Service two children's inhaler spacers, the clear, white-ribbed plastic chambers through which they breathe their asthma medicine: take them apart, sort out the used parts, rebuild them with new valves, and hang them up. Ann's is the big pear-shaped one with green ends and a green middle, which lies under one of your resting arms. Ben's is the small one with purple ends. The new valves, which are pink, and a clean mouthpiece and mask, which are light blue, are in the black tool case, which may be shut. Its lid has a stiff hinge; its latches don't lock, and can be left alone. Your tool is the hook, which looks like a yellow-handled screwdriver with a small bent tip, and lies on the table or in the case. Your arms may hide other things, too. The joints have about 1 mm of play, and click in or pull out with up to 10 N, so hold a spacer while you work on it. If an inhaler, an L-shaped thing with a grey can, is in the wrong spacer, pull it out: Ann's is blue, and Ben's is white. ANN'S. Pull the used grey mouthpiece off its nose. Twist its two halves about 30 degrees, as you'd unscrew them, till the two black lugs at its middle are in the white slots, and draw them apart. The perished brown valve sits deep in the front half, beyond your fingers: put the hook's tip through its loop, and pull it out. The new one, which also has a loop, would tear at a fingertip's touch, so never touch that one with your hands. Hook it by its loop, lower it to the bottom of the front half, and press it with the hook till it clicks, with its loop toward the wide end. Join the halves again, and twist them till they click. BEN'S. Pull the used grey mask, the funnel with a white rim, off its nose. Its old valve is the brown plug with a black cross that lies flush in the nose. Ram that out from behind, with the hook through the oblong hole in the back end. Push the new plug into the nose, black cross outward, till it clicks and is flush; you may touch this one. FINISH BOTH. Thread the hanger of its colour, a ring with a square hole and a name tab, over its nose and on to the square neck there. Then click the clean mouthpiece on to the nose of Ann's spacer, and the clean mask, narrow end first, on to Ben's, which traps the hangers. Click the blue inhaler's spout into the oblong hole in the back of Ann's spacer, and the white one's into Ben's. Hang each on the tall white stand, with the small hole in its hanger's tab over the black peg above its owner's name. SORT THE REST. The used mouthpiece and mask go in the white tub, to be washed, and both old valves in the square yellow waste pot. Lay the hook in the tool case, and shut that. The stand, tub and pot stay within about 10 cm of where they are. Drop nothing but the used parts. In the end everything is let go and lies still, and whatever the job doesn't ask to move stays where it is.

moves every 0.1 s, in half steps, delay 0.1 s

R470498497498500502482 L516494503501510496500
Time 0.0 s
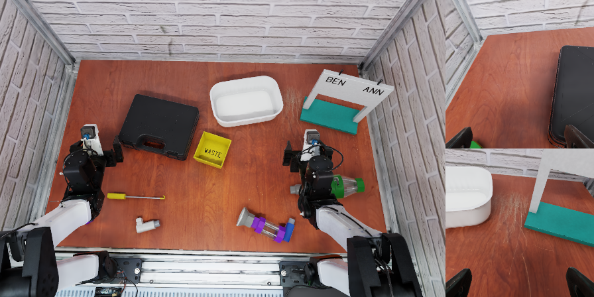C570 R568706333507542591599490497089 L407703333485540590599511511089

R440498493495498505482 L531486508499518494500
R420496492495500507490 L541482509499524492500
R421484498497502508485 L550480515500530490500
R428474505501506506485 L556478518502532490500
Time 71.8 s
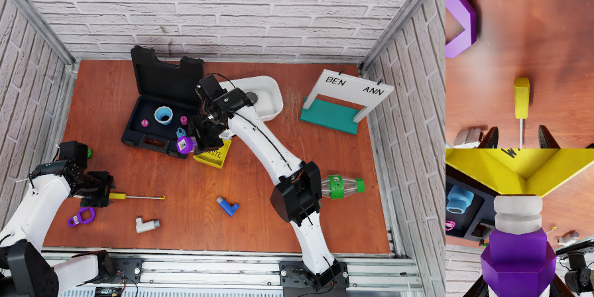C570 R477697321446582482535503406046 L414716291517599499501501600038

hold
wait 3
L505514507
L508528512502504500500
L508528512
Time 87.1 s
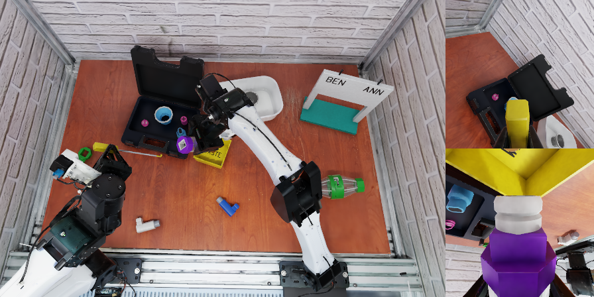C570 R477697321446582482535503406046 L431660309477540589559433545015

L489542502450502471490
L492546501450502471490
L496544499452502471490
L500540502454500471490
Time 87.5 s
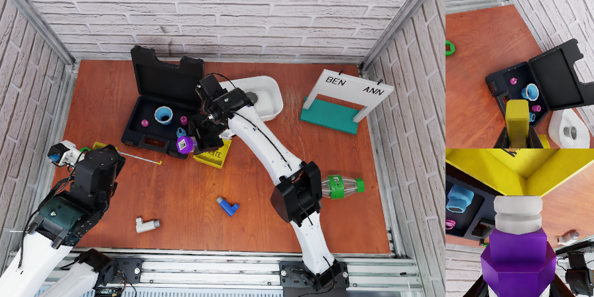C570 R477697321446582482535503406046 L428668312482565574550442564015

L504542503454500471490
L504544503454500471490
L502546500454500473490
L502548500456500474490
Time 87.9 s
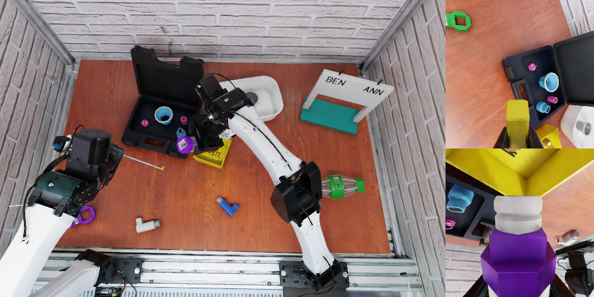C570 R477697321446582482535503406046 L427676314489581557544452576015

L500552500456500476490
L496558499456500476490
L488562498455500478490
L482566497455502480490
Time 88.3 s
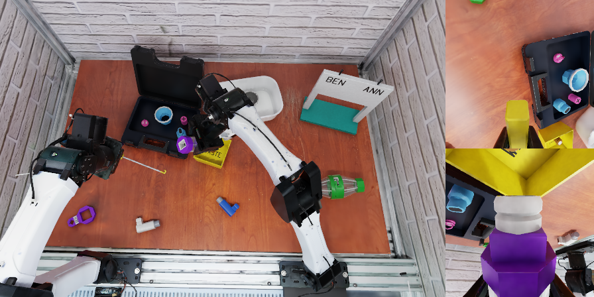C570 R477697321446582482535503406046 L425690315499595531536471589015

L478566496457502480490
L479566494461502481490
L477558492466504484490
L477552492468504484490
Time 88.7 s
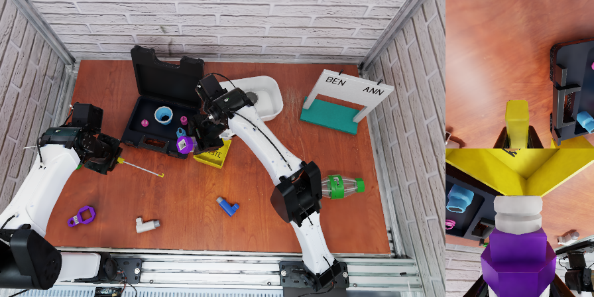C570 R477696321446582482535503406046 L420703316508599509533489594015

L477548494474504485490
L479550494476502488490
L485552493483502491490
L492548499491502494490
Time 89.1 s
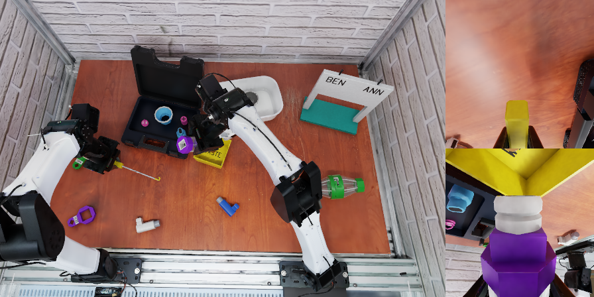C570 R477696321446582482535503406046 L417713315513599497533498594015

L495536503
L496536497
L495534493
L496532491
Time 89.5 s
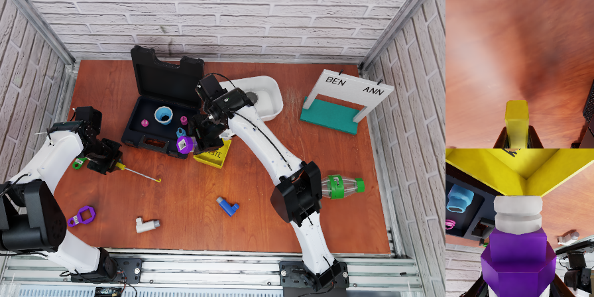C570 R477696321446582482535503406046 L416719316514599496534499594015

L496526491494498497490
L495516493
L495516493
L496518491
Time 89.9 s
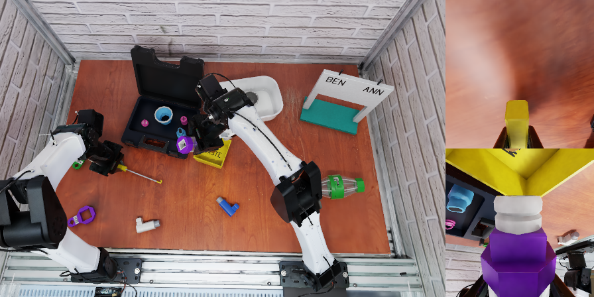C570 R477696321446582482535503406046 L416722316515599496534499594015

L496522489
L496522487494500499490
L496516489
L496510491
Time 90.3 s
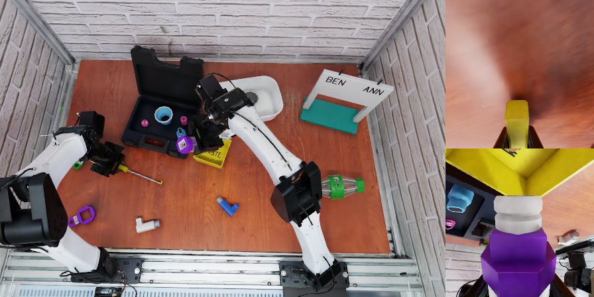C570 R477696321446582482535503406046 L416725316515599496534499594015

L496506491
L496506489494498499490
L496504487494498499490
L496504487494498499490
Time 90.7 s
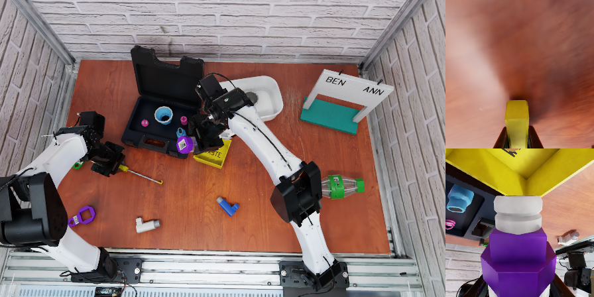C570 R477696321446582482535503406046 L416725316515599497535498594015

L496504487494498499490
L498502489494498499490
L500502490
L501500492
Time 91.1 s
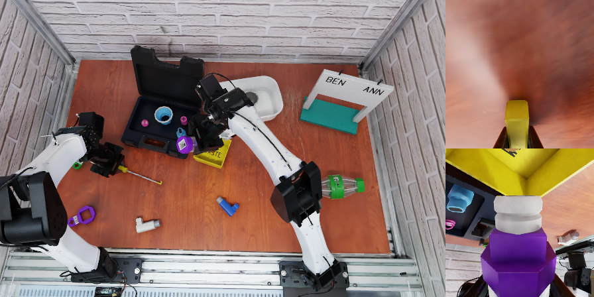C570 R477696321446582482535503406046 L416726315515599495534499594015

L501500494
hold
hold
hold
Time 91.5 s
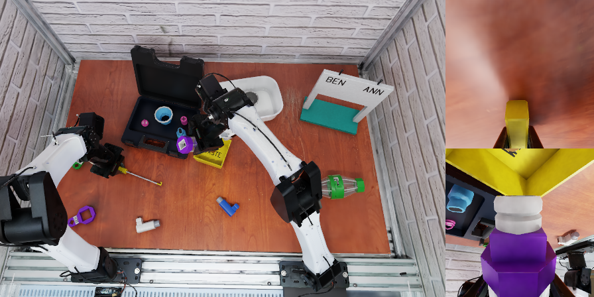C570 R477696321446582482535503406046 L416726315516599494534500594015

hold
R501504496514492499490 L500500502500500500514
R501506492529484495490 L500500502500500502511
R502508488538478493490 L498470502500500502509
R498490487546474494490 L497438504
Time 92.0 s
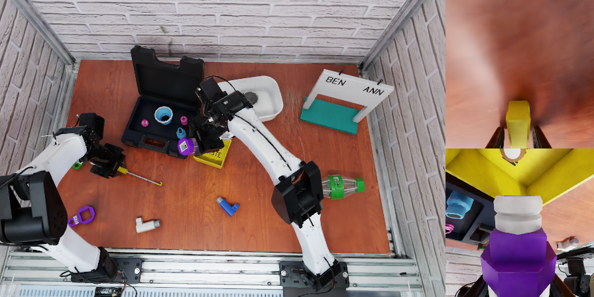C570 R478701320450585484539506408046 L416726314516598492534502594026

R494476497545476498490 L497424508
R496478499549476499490 L509414520512512502500
R498486500552474495490 L524412525517524505500
R501492496556470494490 L539418533523538506500
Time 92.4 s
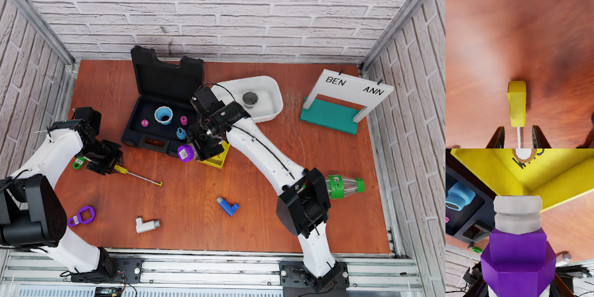C570 R478701318453588493549520415046 L416718315516598492535502594026

R496488497560468495490 L549422541527546509500
R496486501562468495490 L549432543528548511506
R493482507564468495490 L546436549530548512506
R490480510564468495490 L546442551532548512506
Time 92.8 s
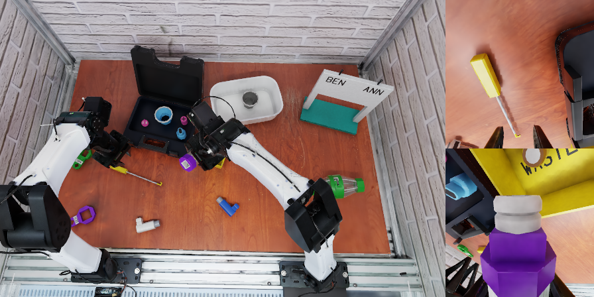C570 R479703315457590507564536432046 L426710321513599498556494582031

R490480510564468495490 L545444555534550512500
R492480509566470496490 L546450559536550515500
R492478509566470496490 L549454564538550515500
R490474508566470496490 L550462570540550513505
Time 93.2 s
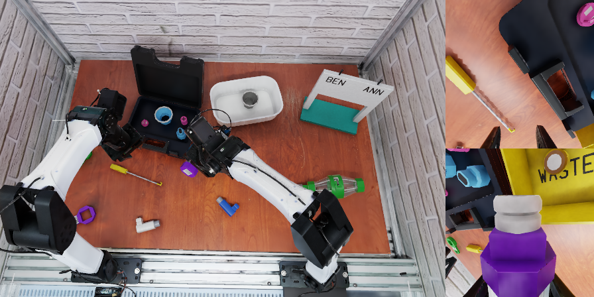C570 R479706312459588521575546453046 L435705325509599506575489565034

R488470512567470498490 L554470575540548513505
R488470512567470498490 L553476579540548513505
R490470510567470498490 L556482583540548513500
R488466512567470498490 L558486584540550513500
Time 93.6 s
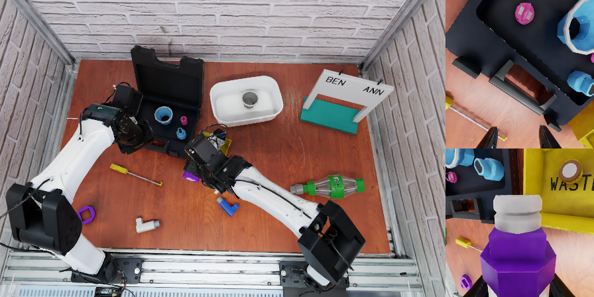C570 R480707311457583535583551478046 L444703332508598517589486543041

R486464512567472500490 L558486586542550514500
R486462512567472500490 L560488586542550514500
R486460510569472500490 L562486586545548512500
R486458510569472500490 L564486587547548512500
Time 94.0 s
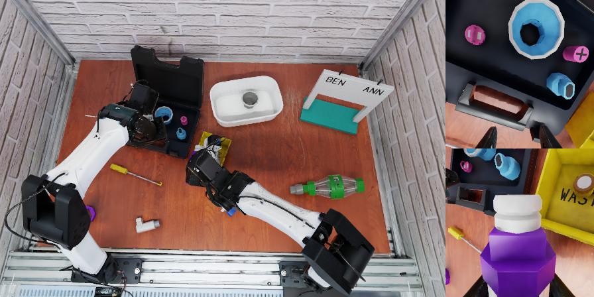C570 R480709309454576546587550504046 L452706338508596525597487519041

R484454509569472502490 L564486587547548512500
R484450509571474503490 L562486584547548512500
R484448507570474505490 L560490582547546512500
R485446505570474505490 L554494573543542510500
